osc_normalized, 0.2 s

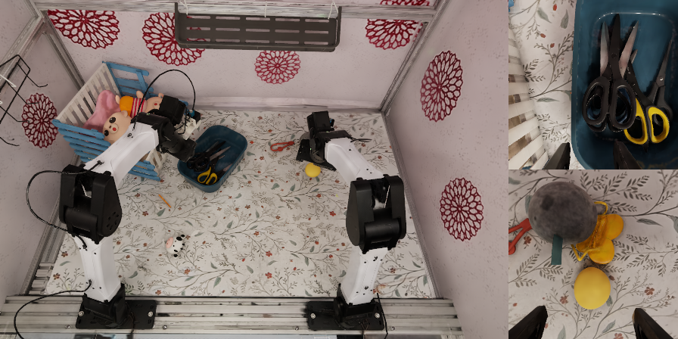R 459 -262 95, 42 -12 -90, -32 -95 -2, 79. L 463 163 117, 35 -14 -93, -49 -87 -5, 36. Camera -107 -39 918, 53 -2 -85, 0 -100 2

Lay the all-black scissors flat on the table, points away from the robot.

[0.001, 0.006, -0.010, 0.007, 0.034, -0.005, -0.69, 0.052, -0.041, -0.015, 0.022, 0.060, -0.039, 0.28]
